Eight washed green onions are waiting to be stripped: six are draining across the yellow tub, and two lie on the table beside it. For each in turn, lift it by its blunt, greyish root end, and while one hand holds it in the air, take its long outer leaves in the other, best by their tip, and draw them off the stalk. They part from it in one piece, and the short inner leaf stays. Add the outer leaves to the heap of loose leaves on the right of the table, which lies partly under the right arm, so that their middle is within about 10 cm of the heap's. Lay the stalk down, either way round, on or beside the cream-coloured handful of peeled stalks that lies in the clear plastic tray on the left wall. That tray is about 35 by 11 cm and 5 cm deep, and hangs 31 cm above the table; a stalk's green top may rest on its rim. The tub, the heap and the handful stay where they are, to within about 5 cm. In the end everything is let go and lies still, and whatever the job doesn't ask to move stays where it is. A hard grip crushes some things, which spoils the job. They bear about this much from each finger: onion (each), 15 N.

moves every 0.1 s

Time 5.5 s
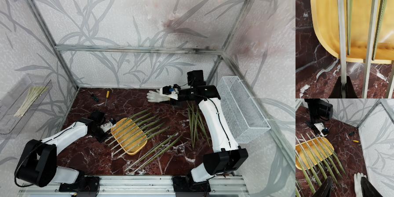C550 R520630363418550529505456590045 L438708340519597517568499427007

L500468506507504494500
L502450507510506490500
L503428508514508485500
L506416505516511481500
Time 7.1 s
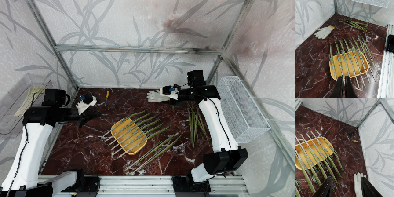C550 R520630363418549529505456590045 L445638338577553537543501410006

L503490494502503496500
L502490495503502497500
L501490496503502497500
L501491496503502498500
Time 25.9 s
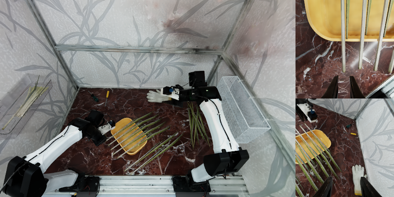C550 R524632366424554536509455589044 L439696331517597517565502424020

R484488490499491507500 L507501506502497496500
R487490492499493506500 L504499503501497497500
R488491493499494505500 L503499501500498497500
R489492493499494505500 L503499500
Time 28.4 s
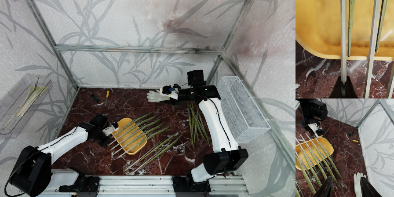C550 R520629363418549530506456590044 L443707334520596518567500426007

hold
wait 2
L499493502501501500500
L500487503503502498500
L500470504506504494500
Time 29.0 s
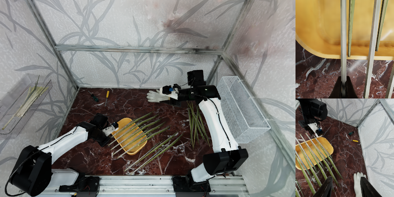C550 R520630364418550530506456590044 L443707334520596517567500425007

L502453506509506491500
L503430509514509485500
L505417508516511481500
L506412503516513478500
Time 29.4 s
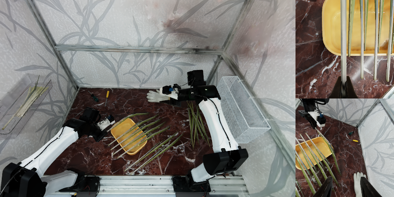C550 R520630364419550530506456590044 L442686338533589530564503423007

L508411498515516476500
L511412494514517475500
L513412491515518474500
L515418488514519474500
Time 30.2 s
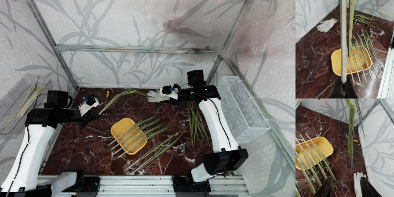C550 R520630364419550530506456590044 L444642339571558539547501412007

L509470491506509488500
L508480493505507492500
L505486494504505494500
L504488496504504495500
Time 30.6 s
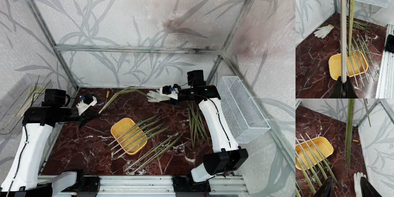C550 R520630364419550530506456590044 L445638337576553537544500410007

L503489497504503496500
L502489498504503496500
L502489498504503497500
L502491498504502497500
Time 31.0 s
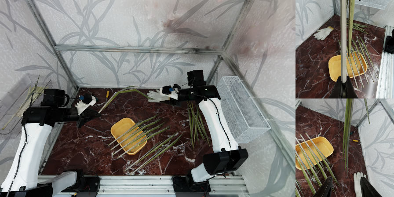C550 R520630364419550530506456590044 L445637337578551536542500409007

L502494498503502498500
L501497499
hold
hold
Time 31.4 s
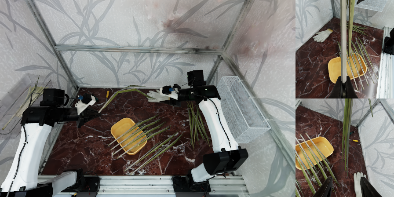C550 R520630364419550530506456590044 L446636337579549536541501409007

hold
hold
R496503502
R492507503
R482515507498501501500
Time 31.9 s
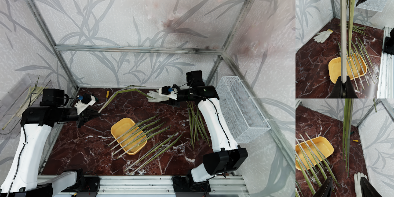C550 R519632364418550529506457590044 L446635337579549536541502409007

R473521510
R471521513498502501500
R473518515500503501500
R481510516501504501500 L499502500
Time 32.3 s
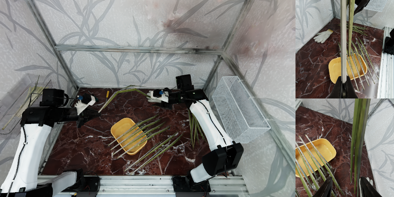C550 R510639365418551527505460592044 L446635337579549536541502409007

R487509515501504501500 L499502500
R493505512500503501500
R496503509
R498502506500501500463
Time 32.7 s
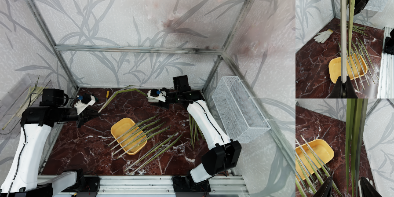C550 R508641368418550529508460591035 L446635337579549537541502409007

R498502504500501500463
R498502504500501500482
R498502503
R499503503
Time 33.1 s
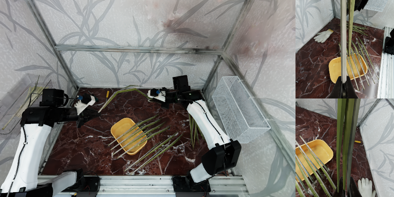C550 R508641368418550530509460591006 L446635337579549537541502409007

R499503502
R500502502
hold
hold
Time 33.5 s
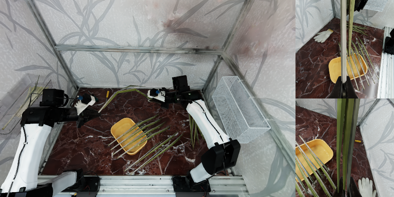C550 R508641369419550530509460591006 L446635337579549537541502409007

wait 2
R505497502501502499500 L497500500500498501500
R511496505501504498500 L494499500500497501500
R527492513502510495500 L484497501500493503500
R541488519502515493500 L476495502500489504500
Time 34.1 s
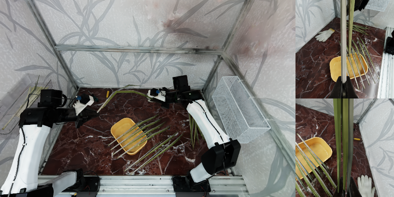C550 R511641371421552534512460591006 L443636337577550540545502411007

R561483528503523489500 L465492504501484506500
R573483532503529487500 L458486503503481508500
R580490535501534486500 L449483503504477510500
R583497536498536486500 L444483502503475511500
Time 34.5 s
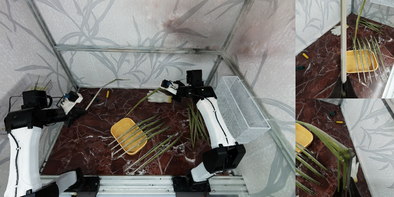C550 R532636381441558557533453582006 L429632339563553557563507423007

R584504538495539487500 L440484502502474511500
R586507539495541489500 L439486502501473511500
R586509538495543490500 L439487502500474511500
R588508537495544491500 L438489502499474511500
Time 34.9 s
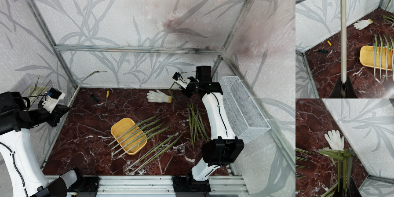C550 R557639394474566570558452566006 L410627339537556574582518446007

R589505536496545490500 L435489501497474512500
R590505533496545490500 L434489500496474512500
R588516511493543488500 L434488497495475512500
R585526490490541486500 L433490495494475512500
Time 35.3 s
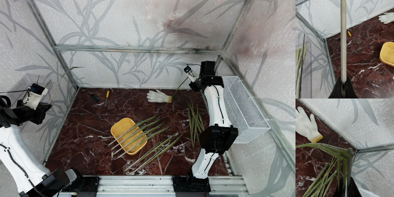C550 R582644403511571570575448541006 L390623340509560579591527469007

R571537460486533486500 L433491492493476512500
R557544444484526486500 L433491490491477512500
R546544431484520486500 L432491488490477513500
R540528431489516486500 L432491487489477513500
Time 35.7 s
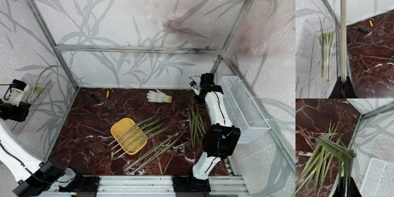C550 R597666386535582545578448535006 L370619337484565574593536489007

R538522436493513486500 L436498483486478512500
R538527440494512486500 L439502481484478511500
R535538445494510488500 L451513479481482508500
R532546450494507489500 L462520478479484506500
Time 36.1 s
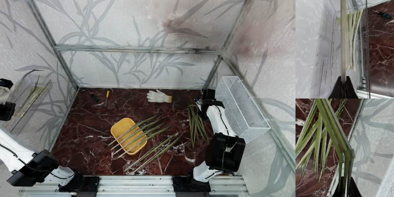C550 R606681365547583529577445533006 L354620334465572560590544500007

R529549458497505490500 L475525478479488504500
R527550465499503491500 L482525479479490503500
R524545475502501492500 L487527482480493501500
R522541484504499493500 L490530484480494499500
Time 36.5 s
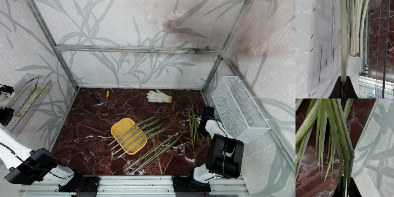C550 R611703349551584519577446535006 L350627327459581542589546499007

R519530493506499493500 L491529488482495499500
R517525497506498494500 L492525490484496499500
R514517501505498495500 L493518492487496500500
R512511501504498496500 L494513495490497500500
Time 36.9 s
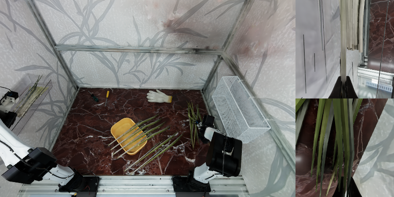C550 R614714345554582521575442533006 L349633324459586530590544496007

R508503504503498497500 L495509498493498500500
R506499504502499498500 L495507499495498500500
R504498503 L495506500496499500500
R504499500 L496506501497499500500
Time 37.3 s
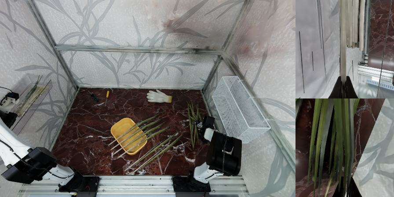C550 R615714346555580524573440532006 L349634323458587527589544496007

R503499499 L496506502497499500500
R503499499 L496505502
R503499499 L497503502
R502499500 L498500500
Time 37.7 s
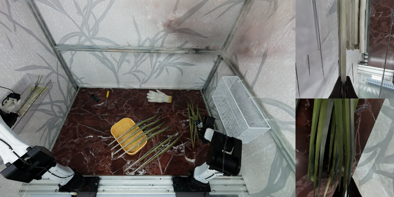C550 R615714346555580524573440532006 L348636324459588525590544494007

hold
L499498501
hold
hold
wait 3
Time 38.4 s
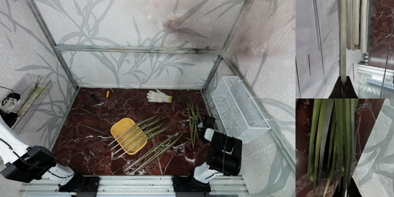C550 R616714346555580524573440533006 L348635324459588525590544495007

hold
hold
hold
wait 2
R498496499500498501539 L503494500502501501515
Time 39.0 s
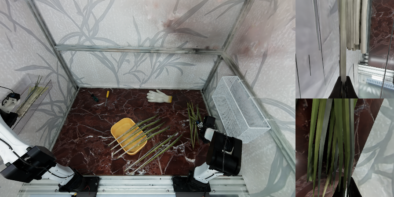C550 R616714346555580524573440533015 L348635324458588525590544495009

R496491500501497501539 L505489501505502502515
R491476501502494503521 L513473502512505505509
R487461503503491504500 L522459504519508508500
R477444506505485507500 L545454506525510505500
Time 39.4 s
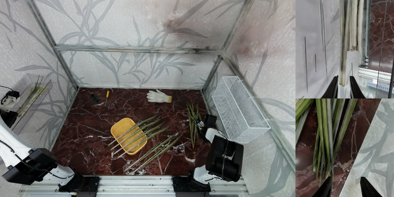C550 R614707347552581528573441535044 L351630325457583534588547496021

R468437505505480510500 L565458507528512502500
R454439502503475514500 L580479509525512493500
R445444500502472517500 L587501511521513486500
R433453500501469519500 L583522512513513483500
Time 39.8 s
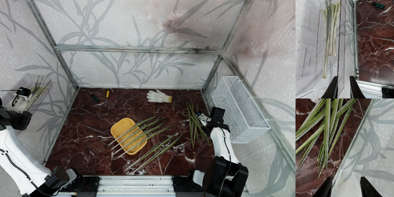C550 R604684351536581546570444544044 L376623325465573558589546495021

R425458500501466520500 L576534511506513483500
R420462500501465520500 L568544508499514486500
R420460501502465520500 L560550505493514489500
R419459502504465520500 L552556502489514493500
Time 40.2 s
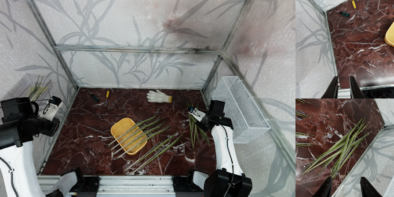C550 R583670355504583556561453564044 L401638327490579560591532473021

R420457501505465520500 L548558502486514495500
R420457501505465520500 L546560501485514497500
R421457501504465521500 L546560501486514497500
R421458502504465521500 L547560501486514498500
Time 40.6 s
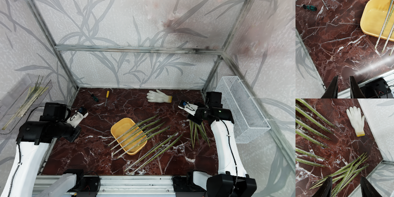C550 R561655359471576558544457579044 L419659327507590544583520447021

R422458500504465521500 L548560502486514497500
R423457499505466520500 L548559504486515497500
R425455498505466520500 L549560505487515496500
R432459497505469519500 L545556504490512496500
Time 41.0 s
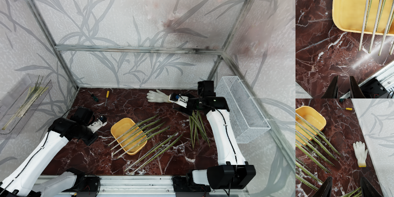C550 R539642363441565548524457587044 L434679326513596525571508430021

R439462496504472518500 L544551504492510495500
R450470494502477515500 L536541504496506495500
R458473494502480513500 L530535504498503495500
R469480493501485510500 L520524502500500496500
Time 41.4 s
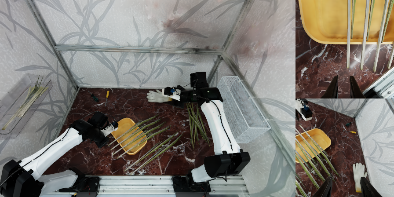C550 R525632365424554536511456589044 L445692327517597518565503424021

R477486492501488507500 L514518501500499497500
R485492491500492505500 L507510500
R489495491499494504500 L503507499
R492497492499495503500 L500506497
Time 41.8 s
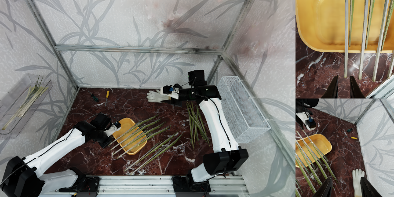C550 R522630365421551533508455589044 L448694329520596521566503425021

R492497493499496503500 L499506495
R493497493499496502500 L498506494497501501500
R493498494499496502500 L498506493497501501500
R494498495500497502500 L498506494497501501500
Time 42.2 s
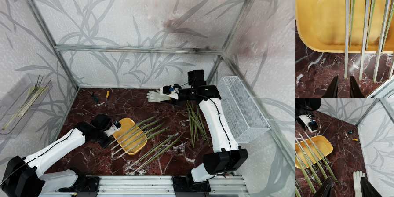C550 R521630364419550531507456589044 L448695328519596520566503425021

R496499497 L498504495
R498500498 L499502496
L499501497
L499501498
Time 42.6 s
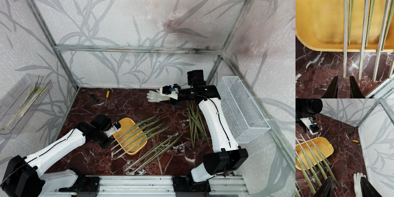C550 R520629363418550530506456590044 L448696328519596519566502425021

hold
hold
hold
hold
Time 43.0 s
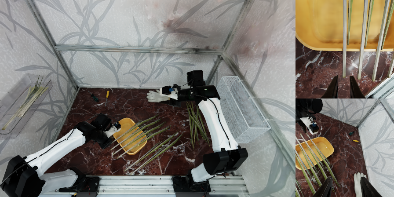C550 R520630364418550529506456590044 L448696327519596518566501425021

R501498499
R501498499
R501498499
R501498499
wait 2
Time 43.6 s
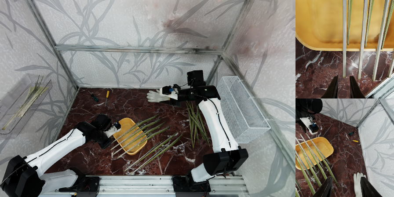C550 R520630363418549530506456589044 L448696327519596518565501424021

hold
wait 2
L502506501
L503513502
L505523505
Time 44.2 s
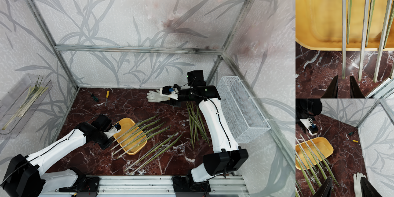C550 R520630363418549530506456589044 L448699327518597517565501424021

L508530508
L510525510
L511517511504499497500
L510505512505499497500
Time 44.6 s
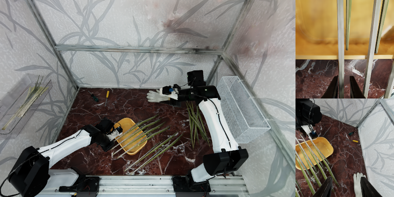C550 R520630363418549530506456589044 L448708327517597515565500424021

L507499510504498497500
L505496507503499498500
L503496505
L503496504502499499487
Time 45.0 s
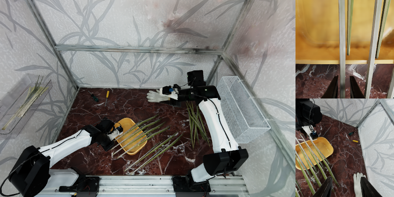C550 R520630363418549530506456589044 L449708328518597516565501424017

L503496504502499499487
L503496504502498499494
L503496504
L503496504
